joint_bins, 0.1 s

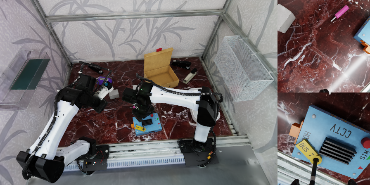R joints 64 102 88 -74 1 32, 142 1 135, 1 3 -100, 54 -84 -2, 52. L joints -18 57 62 -70 12 21, 194 198 208, 32 -34 -88, -70 -72 2, 0. Camera -199 32 872, 57 -2 -82, -6 -100 -2

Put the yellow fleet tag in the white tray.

131 131 130 131 128 111 103 127 128 129 128 128 128 0
